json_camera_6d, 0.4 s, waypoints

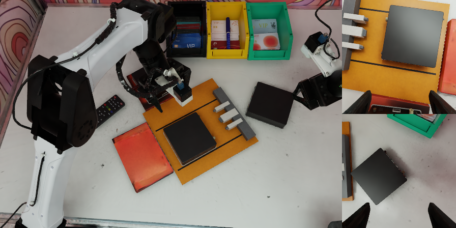R 336 -61 649, -18 3 98, 90 -40 17, 82. L 3 -41 701, 36 68 64, -78 59 -19, 79. Camera 696, -5 -42 -91
{"right": {"position": [0.336, -0.061, 0.649], "rotation": [-0.399, -0.916, -0.046, 0.900, -0.401, 0.171], "gripper": 0.082}, "left": {"position": [0.003, -0.041, 0.701], "rotation": [0.508, 0.433, -0.744, -0.783, 0.593, -0.190], "gripper": 0.079}}

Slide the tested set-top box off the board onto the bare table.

{"right": {"position": [0.339, -0.070, 0.646], "rotation": [-0.387, -0.918, -0.084, 0.907, -0.396, 0.144], "gripper": 0.082}, "left": {"position": [0.002, -0.025, 0.716], "rotation": [0.508, 0.395, -0.766, -0.788, 0.572, -0.227], "gripper": 0.080}}
